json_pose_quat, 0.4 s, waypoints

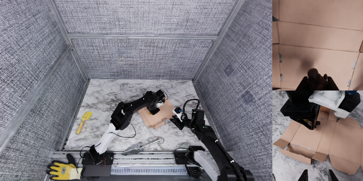R 235 -210 122, 56 60 -58, 73 -68 0, 29. L 326 -84 50, 9 -15 -98, -83 -55 1, 30. Camera -129 60 881, 64 -1 -77, 0 -100 1
{"right": {"position": [0.235, -0.210, 0.122], "rotation": [0.183, -0.815, -0.353, -0.422], "gripper": 0.029}, "left": {"position": [0.326, -0.084, 0.050], "rotation": [0.048, 0.878, -0.471, 0.075], "gripper": 0.030}}

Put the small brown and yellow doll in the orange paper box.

{"right": {"rotation": [0.183, -0.815, -0.352, -0.422], "gripper": 0.028}, "left": {"position": [0.324, -0.084, 0.032], "rotation": [0.048, 0.879, -0.468, 0.082], "gripper": 0.026}}
